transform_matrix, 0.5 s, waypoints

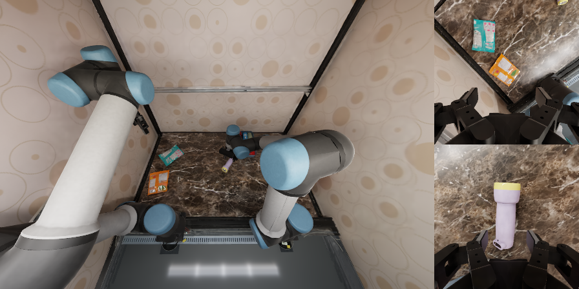R 416 -41 75, 0 -1 -100, 50 86 0, 56. L 319 396 468, 0 0 -100, -65 -76 0, 85. Camera -127 56 884, 64 -1 -77, -1 -100 0
right matrix: -0.863 0.505 0.002 0.416 0.505 0.863 -0.005 -0.041 -0.004 -0.004 -1.000 0.075; gripper: 0.056
left matrix: 0.762 -0.647 -0.003 0.319 -0.647 -0.762 0.005 0.396 -0.005 -0.002 -1.000 0.468; gripper: 0.085

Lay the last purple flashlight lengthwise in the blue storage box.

right matrix: -0.845 0.535 0.002 0.404 0.535 0.845 -0.005 -0.037 -0.004 -0.003 -1.000 0.029
left matrix: 0.762 -0.648 -0.003 0.319 -0.647 -0.762 0.004 0.396 -0.005 -0.002 -1.000 0.468
